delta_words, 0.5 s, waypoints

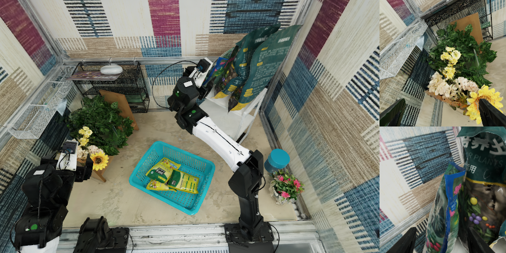R 60 391 564, 60 -6 79, 76 36 -55, 64. L -419 543 303, -29 28 91, 87 48 13, 94. Camera 893, -1 78 62, 100 1 0

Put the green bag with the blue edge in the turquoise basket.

R right 39 up 23 away 33 tipaway 2 cw 1 tipleft 1 open 1 L right 0
